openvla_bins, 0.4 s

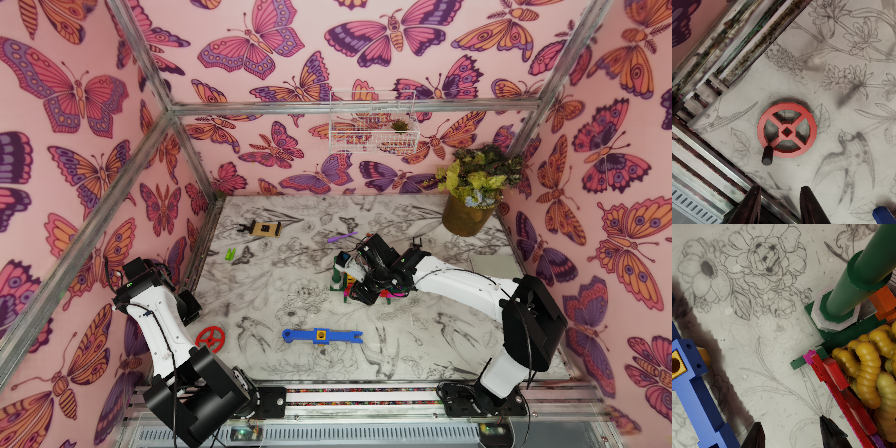R 57 193 836, -45 44 78, 51 -59 63, 32. L -383 252 748, -11 53 84, 70 -56 45, 28. Camera 885, -2 -63 -78

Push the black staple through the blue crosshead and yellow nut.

158 104 140 116 159 148 86 128 128 128 128 128 128 72
